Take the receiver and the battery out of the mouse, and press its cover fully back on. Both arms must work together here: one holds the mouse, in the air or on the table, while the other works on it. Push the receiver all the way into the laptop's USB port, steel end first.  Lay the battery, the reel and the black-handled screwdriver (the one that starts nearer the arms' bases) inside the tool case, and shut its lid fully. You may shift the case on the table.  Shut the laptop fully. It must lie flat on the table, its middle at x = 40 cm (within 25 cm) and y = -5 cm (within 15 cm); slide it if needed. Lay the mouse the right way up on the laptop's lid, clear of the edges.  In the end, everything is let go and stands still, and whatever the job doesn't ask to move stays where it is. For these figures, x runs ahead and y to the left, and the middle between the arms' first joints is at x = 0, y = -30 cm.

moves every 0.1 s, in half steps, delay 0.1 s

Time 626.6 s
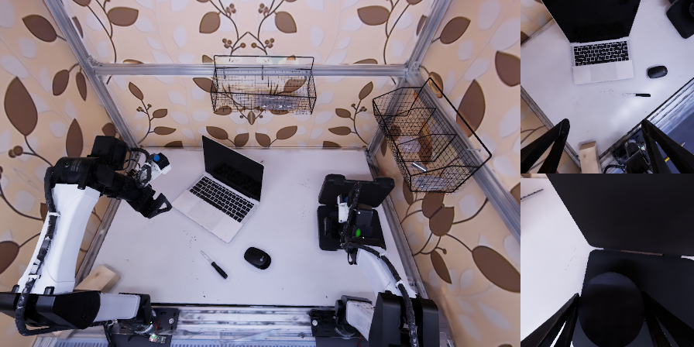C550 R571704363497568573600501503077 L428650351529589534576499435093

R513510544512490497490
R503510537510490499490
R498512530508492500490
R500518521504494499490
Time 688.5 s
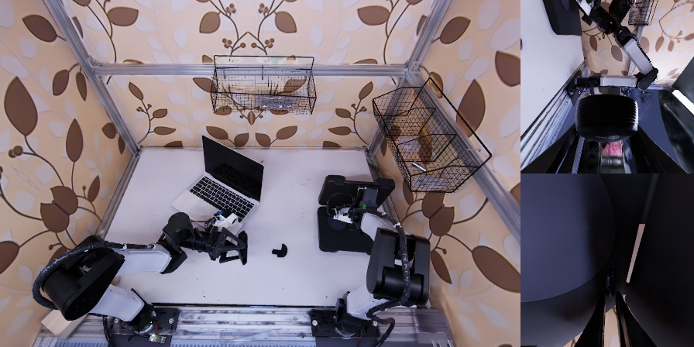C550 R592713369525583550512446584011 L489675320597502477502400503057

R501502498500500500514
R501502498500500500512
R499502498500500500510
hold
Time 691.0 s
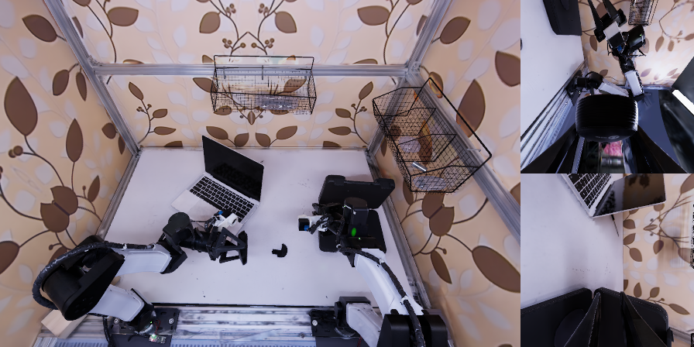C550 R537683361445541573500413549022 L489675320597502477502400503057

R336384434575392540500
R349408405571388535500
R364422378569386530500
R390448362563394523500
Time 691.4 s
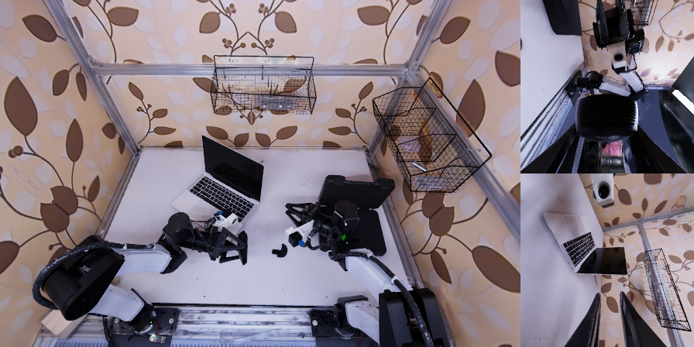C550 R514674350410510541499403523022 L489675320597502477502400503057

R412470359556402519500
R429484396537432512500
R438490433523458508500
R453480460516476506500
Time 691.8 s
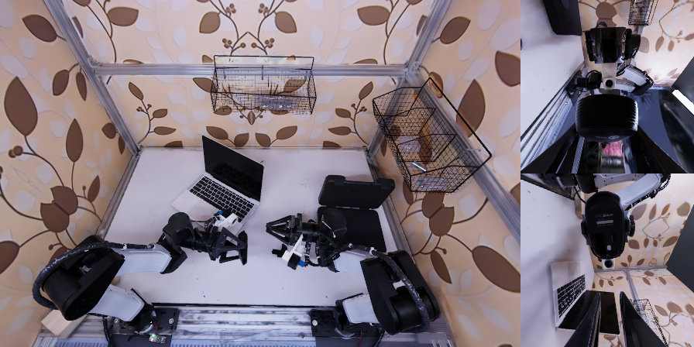C550 R501674333400499503501400505022 L489675320597502477502400503057

R465482475510486505500
R480484489507492504500
R489484497505496503500
R493486504
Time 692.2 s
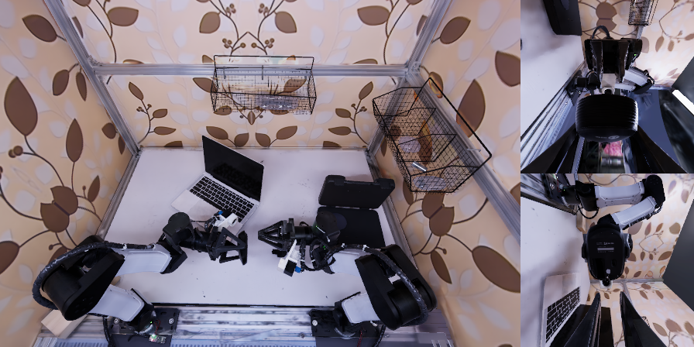C550 R497673329400498496502400501022 L489675320597502477502400503057

R493486504
R493486504
R493486504
R495490506
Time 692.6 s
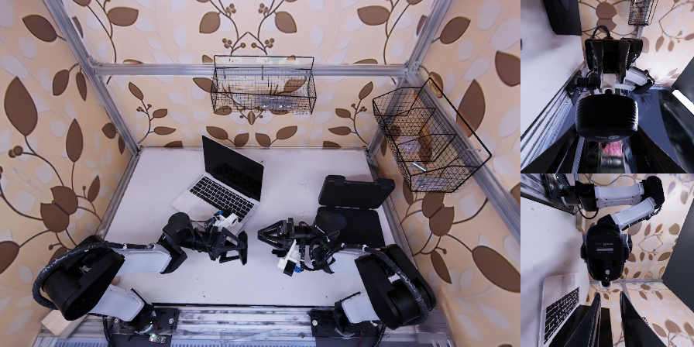C550 R496672329400498496502400500022 L489675320597502477502400503057

R499494504
hold
hold
hold
R490498501
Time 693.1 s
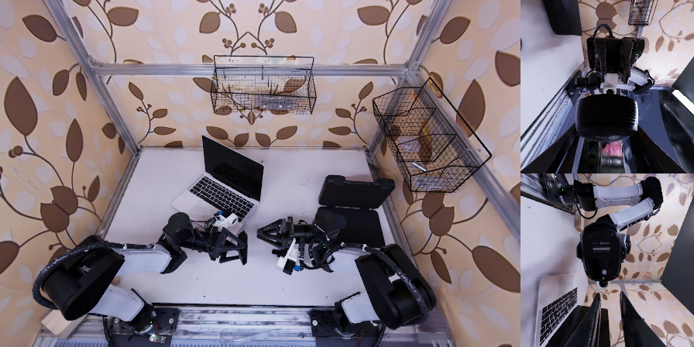C550 R496672329400498496502400500022 L489675320597502477502400503057

R481498499
R475498501
R478500502499504498500
R487504506
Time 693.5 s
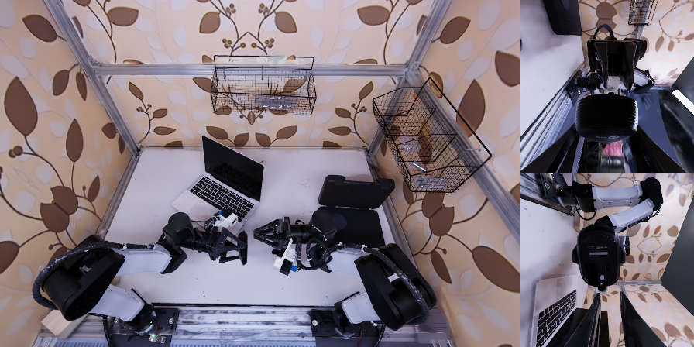C550 R493671329400497495503400500022 L489675320597502477502400503057

R487506506
R487504504
R482500501
R484502503
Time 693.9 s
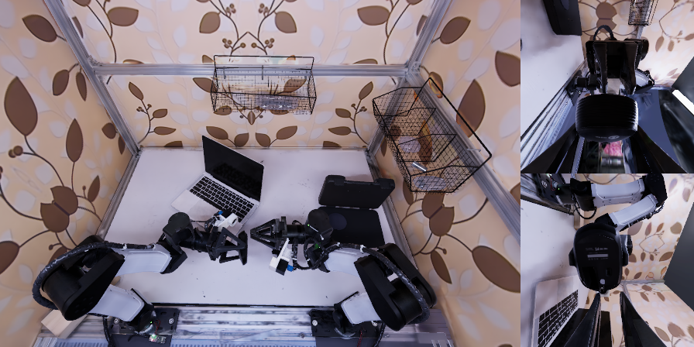C550 R491671329400498496502400502022 L489675320597502477502400503057

R491504505
R495506506
R499506504
R499506502
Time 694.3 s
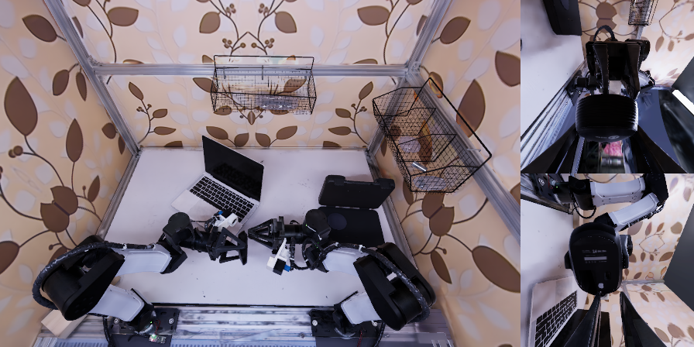C550 R490671329400498497502400502022 L489675320597502477502400503057

R499506502
R499506502
hold
hold
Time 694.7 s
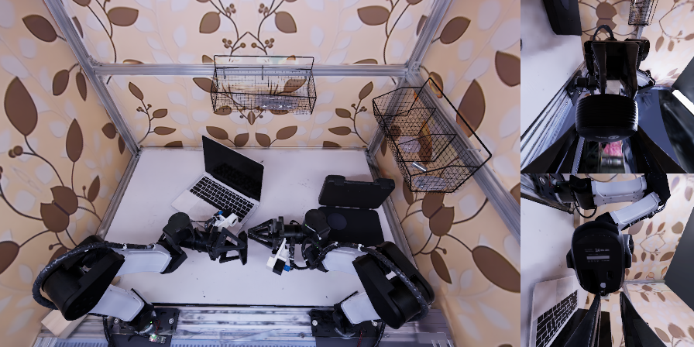C550 R490672329400499497501400501022 L489675320597502477502400503057

hold
hold
R496496499
R491496498
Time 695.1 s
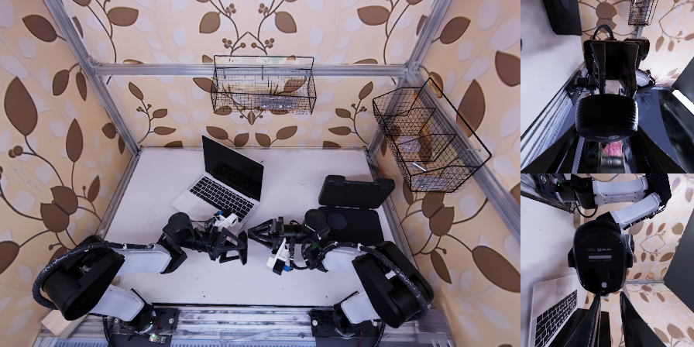C550 R489672329400499497501400500022 L489675320597502477502400503057

R487496500
R485498500
R490500501
R494502502
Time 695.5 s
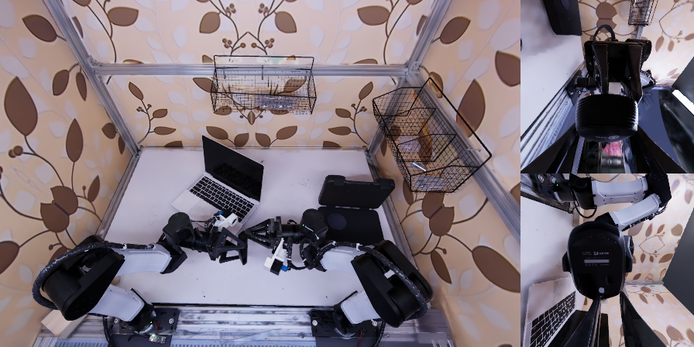C550 R487671329400498496502400500022 L489675320597502477502400503057

hold
hold
hold
hold
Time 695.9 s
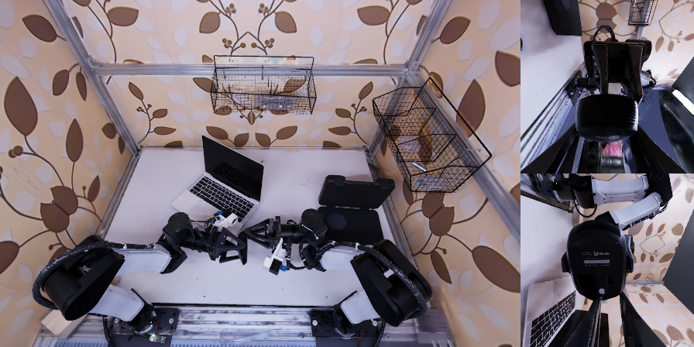C550 R487671329400498497502400500022 L489675320597502477502400503057

R498500499500500500494
R498500499500500500494
R499500498500500500489
R499500498500500500491
R499498498500500500492
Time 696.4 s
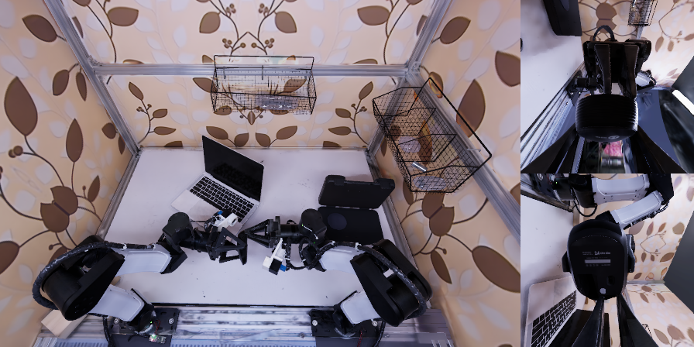C550 R487671330400499497501400500013 L489675320597502477502400503057

R499498498500500500493
R499498498500500500495
R499498498500500500495
R499498498500500500504
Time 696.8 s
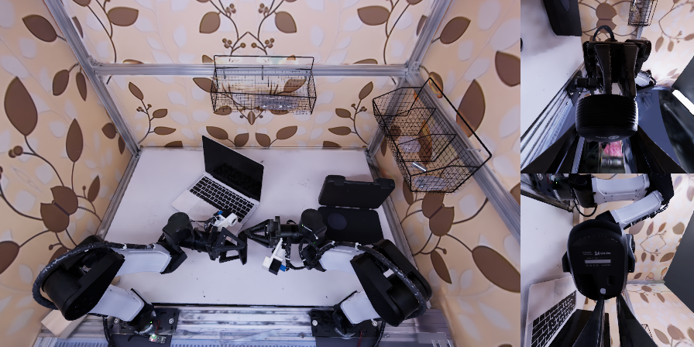C550 R487671330400499498501400500013 L489675321597502477502400503057

hold
hold
hold
hold
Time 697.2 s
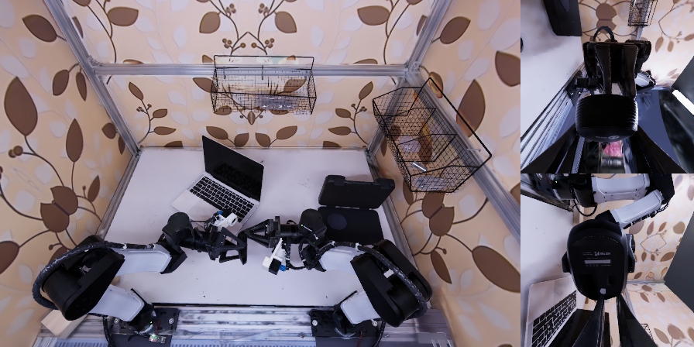C550 R487671330400499498501400501013 L489675321597502477502400503057

hold
R505498496
R512500497
R518500497
R526500496502496501500
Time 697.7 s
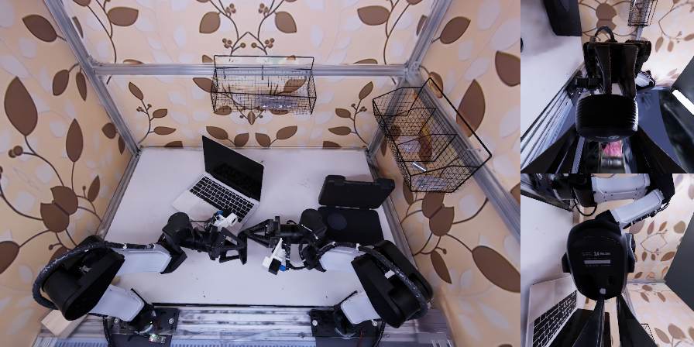C550 R487671330400499498501400501013 L489675321597502477502400503057

R537500491502494501500
R547500484502490501500
R557510508477506499500
R560524534450522494500
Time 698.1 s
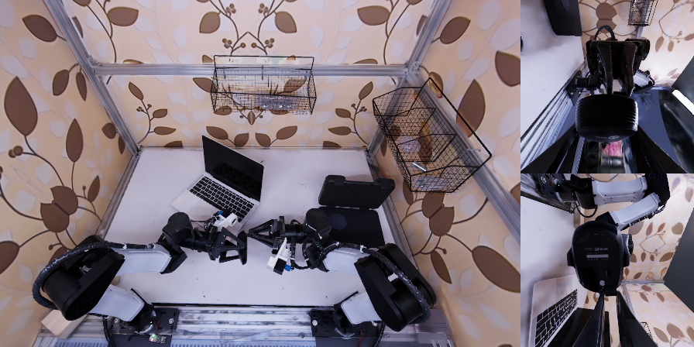C550 R492671330400499497501400501013 L489675320597502477502400503057

R543516562422538496500
R524510581399550499500
R515528594384560503500
R516544604378568505500
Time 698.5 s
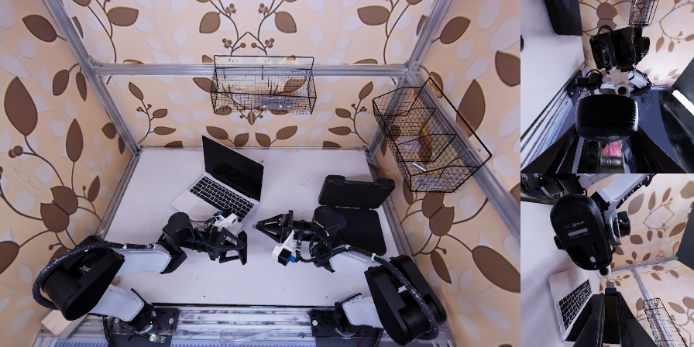C550 R496669339401502516504407535013 L489675320597502477503400503057

R527576605373576508500
R536594602372582511500
R547606596377590516500
R558608591382596518500
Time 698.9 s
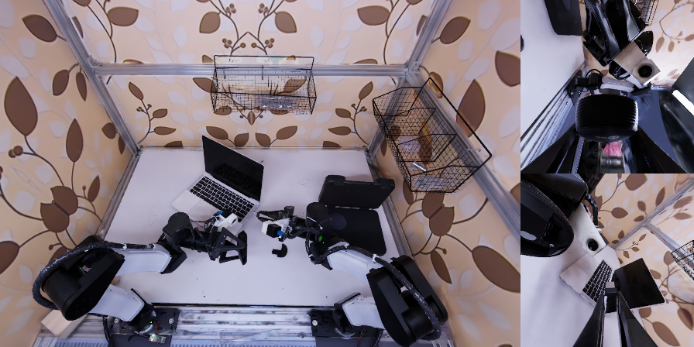C550 R498679352412518544527441576013 L489675320597502477503400503057

R568602582394602523500
R577594575404606527500
R578600565421604528500
R578606558436602530500
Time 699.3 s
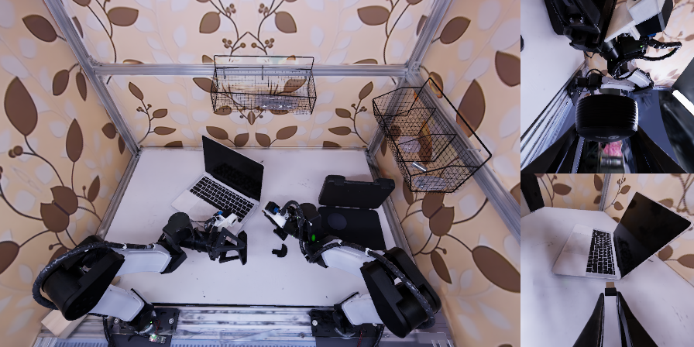C550 R506693363436539567566482573013 L489675320597502477503400503057

R560604541456576521500
R543590527477550515500
R531572514491530511500
R523566506496518507500
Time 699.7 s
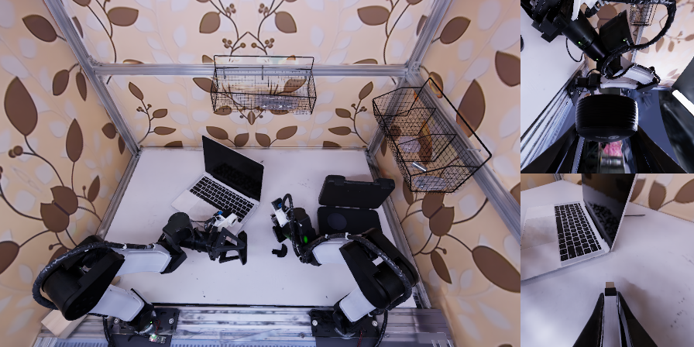C550 R512711367456552573585498553013 L489675320597502477503400503057

R514544506500512506500
R511524509504508507500
R511512507504506507500
R512512505504506505500
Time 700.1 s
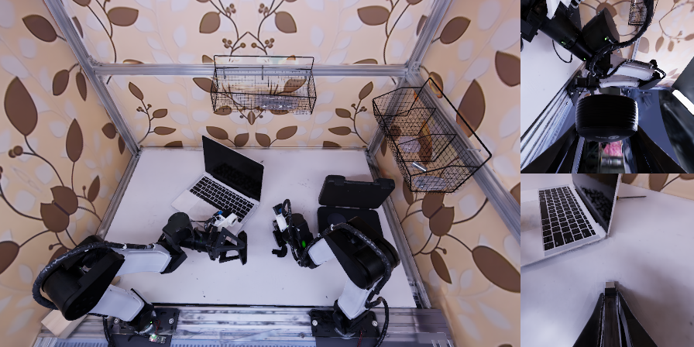C550 R513718367457553573586499551013 L489675320597502477502400503057

R513512502501506504500
R515512500499506504500
R515508500499506504500
R515508500499506504500
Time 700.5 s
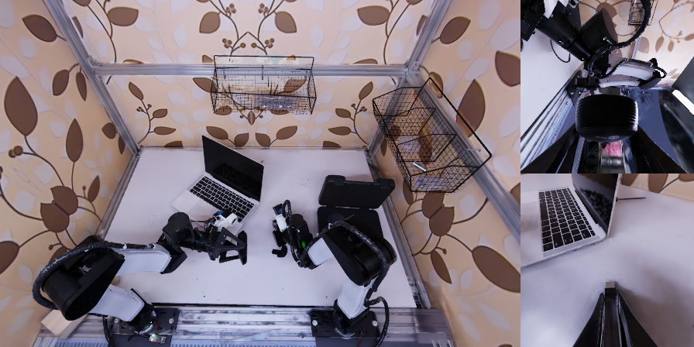C550 R513718367457553573586499551013 L489675320597502477502400503057

R513508500
R515508500
R513508500
R509504502
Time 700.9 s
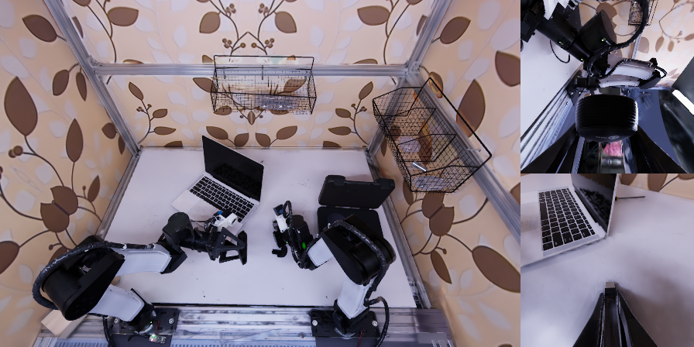C550 R513719366457553573586500550013 L489675321597502477502400503057

R506500505
R503498503
hold
hold
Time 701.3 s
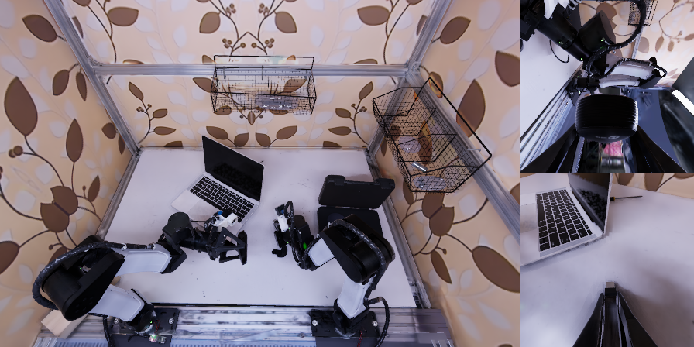C550 R514719367458552574587500549013 L489675321597502477502400503057

R499502498499498498515
R499502498499498498515
R499502498499498498511
hold
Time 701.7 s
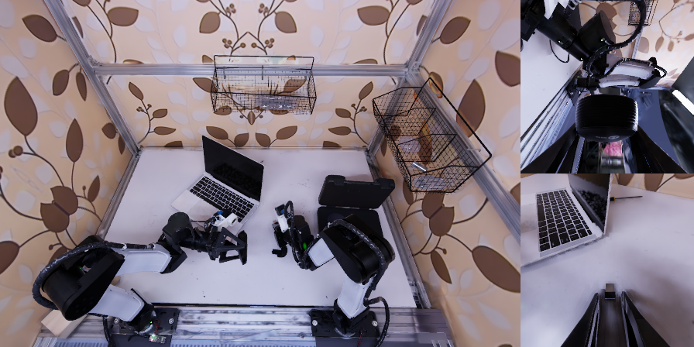C550 R514719367458552574587500549027 L489675321597502477502400503057

hold
hold
hold
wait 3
R505478494498500499500
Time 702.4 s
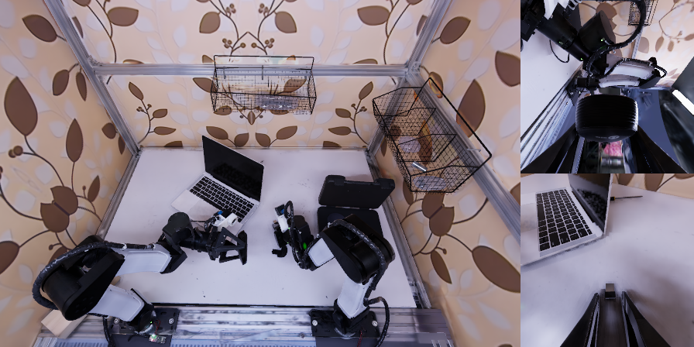C550 R514719367458552574587500549027 L489675321597502477502400503057

R507454489495500497500
R511454480484494482507
R511466474473488466507
R518502455451476446500
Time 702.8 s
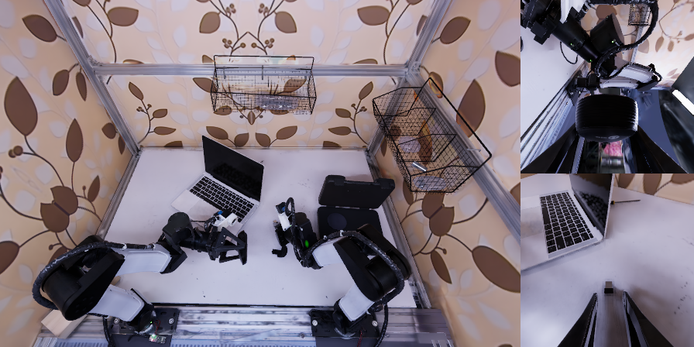C550 R515711366459556572586497551033 L489675321597502477502400503057

R530532431433470428500
R544526403425462422500
R555510382423458423500
R553486376428452427500
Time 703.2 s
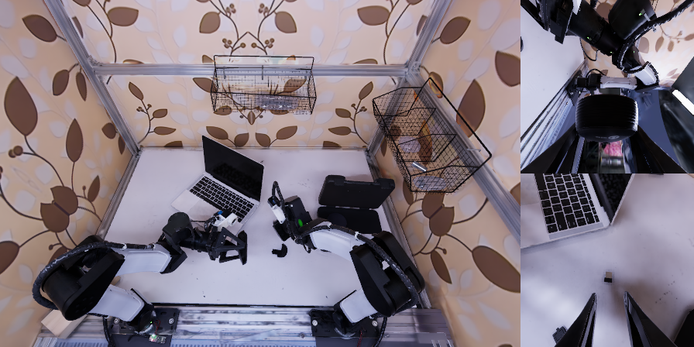C550 R517711360472583547575488565033 L489675321597502477502400503057

R547468378434448434500
R513496381435432436500
R486534381433420434500
R472560398442432446500
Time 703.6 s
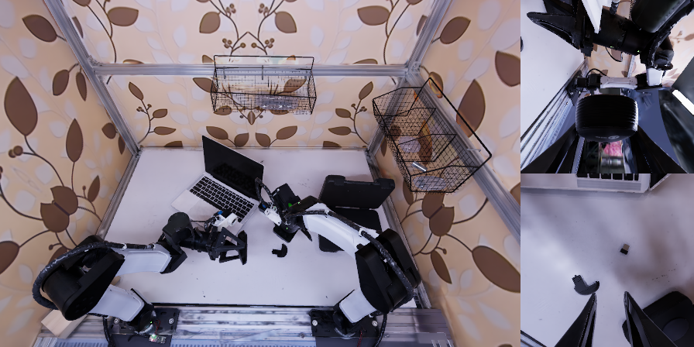C550 R515708347488598517548491587033 L489675321597502477502400503057

R477554421457450461500
R495520456477474478500
R500498479490486488500
R505490488496494493500
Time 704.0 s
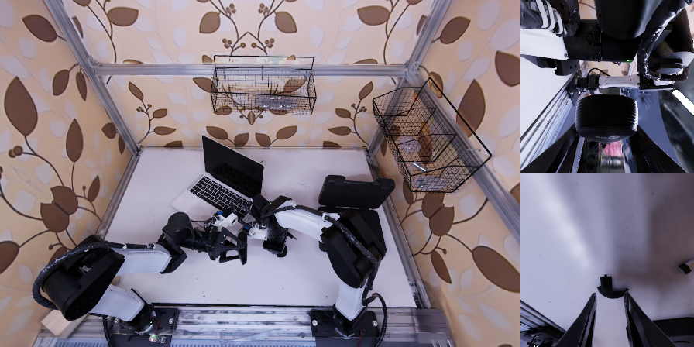C550 R512716339501600499529501596033 L489675321597502477502400503057

R505492488496496493500
R505492488496496493500
R505492488496496495500
R503494491496498495500
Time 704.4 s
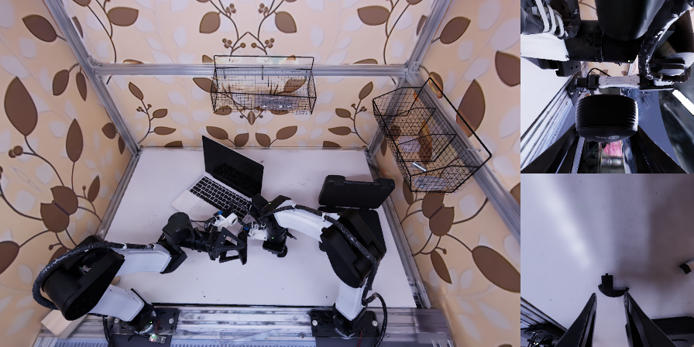C550 R512716338502600498528501596033 L489675321597502477502400503057

R505496494
R503498497
hold
hold
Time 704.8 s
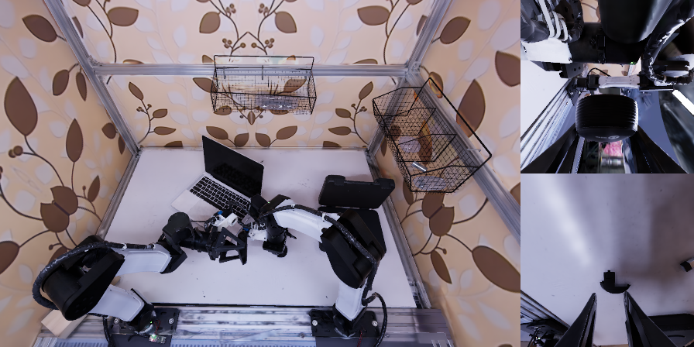C550 R512715337504600497527502596033 L489675321597502477502400503057

hold
hold
R494514502502496499500
R490524503502494499500
R488526503502492501500
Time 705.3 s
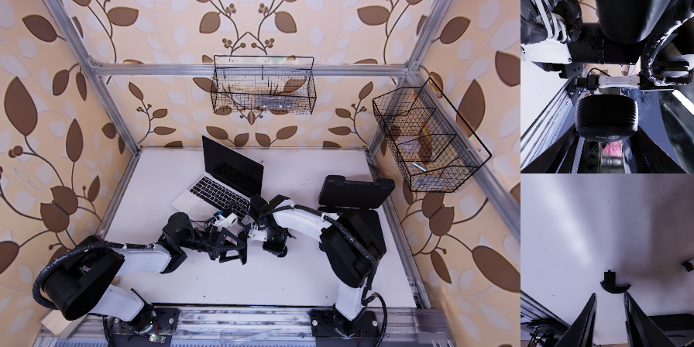C550 R512716337505600497526502597033 L489675321597502477502400503057

R491526505502494501500
R495524504504494501500
R497522503
R498524501
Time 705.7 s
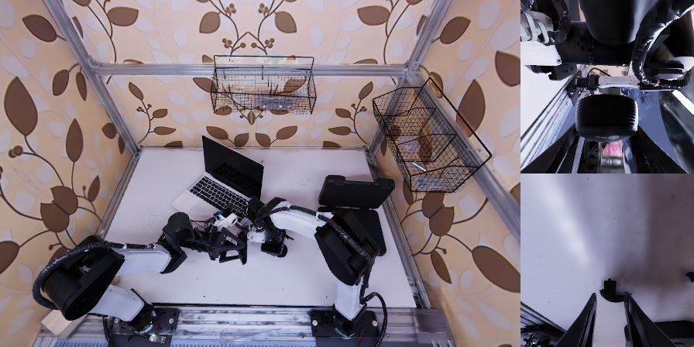C550 R511719337505600498524501597033 L489675321597502477502400503057

R499524502
R501526502
R500526500
R500520500
